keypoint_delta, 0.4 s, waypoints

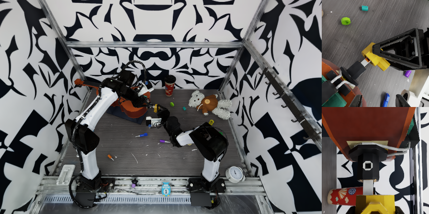R -5 714 544, -44 -1 90, 0 -100 -1, 36. L -77 636 523, 61 77 19, 42 -10 -90, 33. Camera 897, 1 79 61, 100 -1 0

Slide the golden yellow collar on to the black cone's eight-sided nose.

R491505503503468501503539502 L500500500502500496498501504
